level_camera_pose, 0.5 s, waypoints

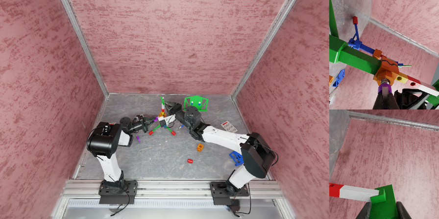R 25 568 498, -69 3 73, -13 -99 -8, 33. L -51 699 485, 88 0 48, -22 -89 40, 6. Camera 863, 2 78 63, 100 -3 0
R506642374431503573487401492033 L487675371588500548478411540006

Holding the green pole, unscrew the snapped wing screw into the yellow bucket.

R506642374431503573488401492025 L485675370587500549479410539000
